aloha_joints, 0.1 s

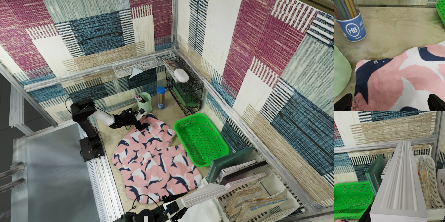R joints -11 49 52 -3 -11 7, 331 -334 383, 100 1 -2, 0 -99 -13, 39. L joints -2 88 24 36 -4 -1, 383 303 64, 87 4 -49, 4 -100 -1, 94. Camera 199 -425 1152, 27 54 -80, 90 -44 0
[-0.032, 1.541, 0.414, 0.628, -0.062, -0.020, 1.00, -0.189, 0.860, 0.911, -0.060, -0.185, 0.125, 0.42]

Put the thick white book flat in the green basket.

[-0.032, 1.541, 0.414, 0.628, -0.062, -0.020, 1.00, 0.011, 0.872, 0.898, -0.150, 0.028, 0.399, 0.30]
